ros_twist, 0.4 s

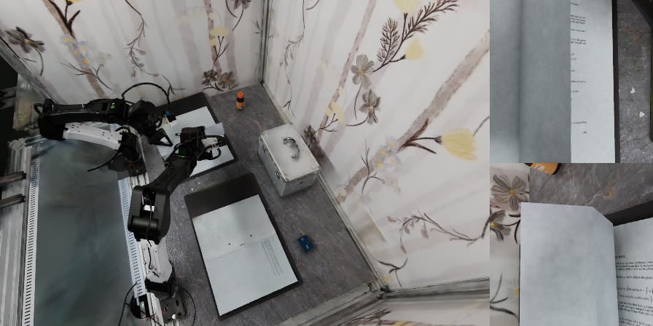R 330 177 137, 53 66 -53, -2 -61 -79, 95. L 178 220 128, 50 -34 -80, 2 -91 40, 0. Camera 229 -466 1012, 20 46 -86, 92 -40 0

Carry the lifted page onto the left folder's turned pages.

right_twist: {linear: {x: 0.002, y: -0.002, z: -0.001}, angular: {x: 0.00, y: 0.00, z: 0.00}}
right_gripper: {position: 0.096}
left_twist: {linear: {x: 0.000, y: 0.000, z: 0.000}, angular: {x: 0.00, y: 0.00, z: 0.00}}
left_gripper: {position: 0.000}
